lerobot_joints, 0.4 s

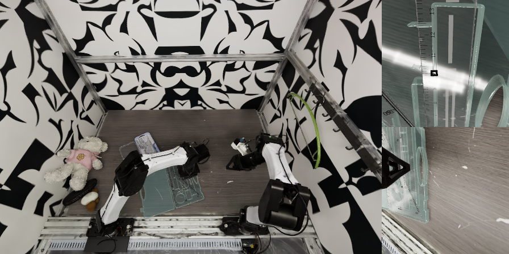R joints -14 81 61 -77 -37 -28, 224 -256 154, 6 60 -79, 23 -78 -58, 42. L joints -56 127 101 -64 -1 -74, 228 -47 37, -2 3 -100, 31 -95 -3, 25. Camera -117 -59 889, 62 0 -78, -1 -100 0
{"right_j1.pos": -13.9, "right_j2.pos": 80.5, "right_j3.pos": 61.3, "right_j4.pos": -77.1, "right_j5.pos": -37.4, "right_j6.pos": -28.5, "right_grip.pos": 47, "left_j1.pos": -56.1, "left_j2.pos": 127.4, "left_j3.pos": 101.2, "left_j4.pos": -63.8, "left_j5.pos": -1.0, "left_j6.pos": -74.5, "left_grip.pos": 28}

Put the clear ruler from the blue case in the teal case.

{"right_j1.pos": -13.9, "right_j2.pos": 80.5, "right_j3.pos": 61.3, "right_j4.pos": -77.1, "right_j5.pos": -37.4, "right_j6.pos": -28.5, "right_grip.pos": 46, "left_j1.pos": -56.8, "left_j2.pos": 127.4, "left_j3.pos": 99.4, "left_j4.pos": -60.9, "left_j5.pos": -1.0, "left_j6.pos": -75.9, "left_grip.pos": 23}
